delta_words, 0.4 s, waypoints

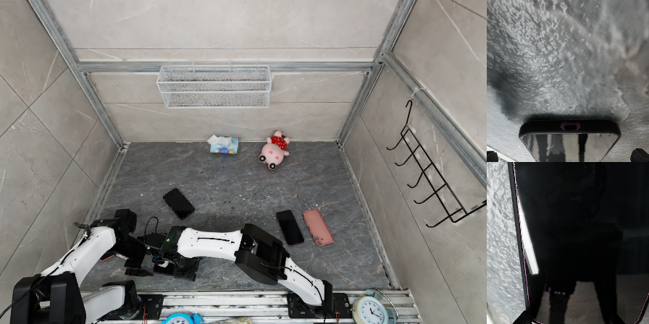R -179 864 226, 1 100 -3, 13 2 99, 47. L -311 852 252, 39 92 -6, 15 0 99, 91. Camera 888, 0 77 64, 100 0 0

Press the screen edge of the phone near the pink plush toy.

R right 2 down 1 away 7 tipaway 1 cw 1 close 1 L left 2 up 1 ccw 1 tipleft 1 open 1
